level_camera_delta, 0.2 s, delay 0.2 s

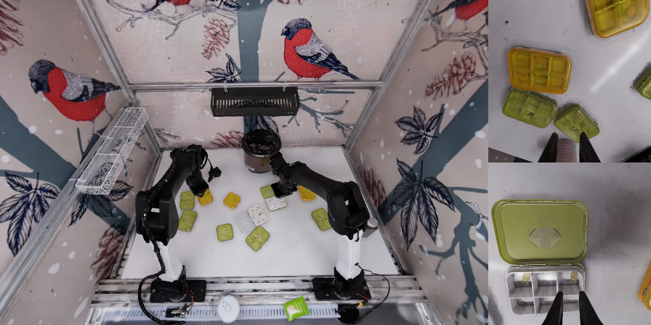R 170 835 505, 0 98 19, 95 -6 31, 13. L -206 764 470, 0 100 -2, 60 -1 -80, 18. Camera 887, -1 76 65, 100 1 0

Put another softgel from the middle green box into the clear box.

R501512500498500499499 L500500500500500500501
